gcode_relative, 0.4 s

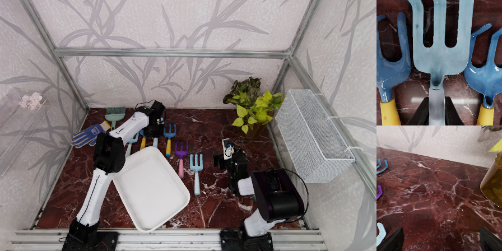R 377 -252 82, 92 16 -36, 21 -97 11, 94. L 502 101 34, 24 0 -97, 0 -100 0, 19. Camera -135 -66 884, 64 -1 -77, 0 -100 1

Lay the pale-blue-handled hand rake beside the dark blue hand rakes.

T2 G91 G1 X0.3 Y0.0 Z-0.3 A0.4 B0.2 C-0.3 S0.0
